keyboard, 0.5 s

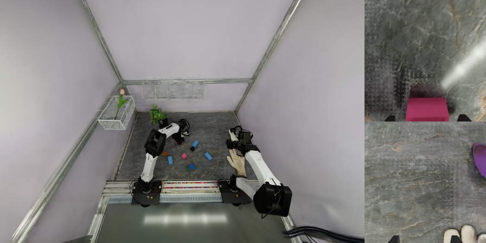R 370 760 408, -6 78 62, 100 0 10, 47. L -40 877 472, -1 100 -2, 63 -1 -78, 55. Camera 900, 0 78 63, 100 0 0

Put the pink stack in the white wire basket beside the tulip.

R> z2 L> x1
